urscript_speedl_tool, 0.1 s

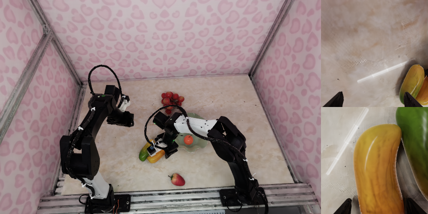R -15 929 365, -29 93 -25, -60 3 80, 66. L -200 822 474, 22 96 14, 95 -18 -27, 73. Camera 949, -2 82 57, 100 3 0

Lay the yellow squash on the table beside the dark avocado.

speedl(in_tool([-0.004, -0.004, 0.000, 0.00, 0.00, 0.00]), a=5) # right
rq_move(71) # right
speedl(in_tool([0.000, 0.000, 0.000, 0.00, 0.00, 0.00]), a=5) # left
rq_move(55) # left
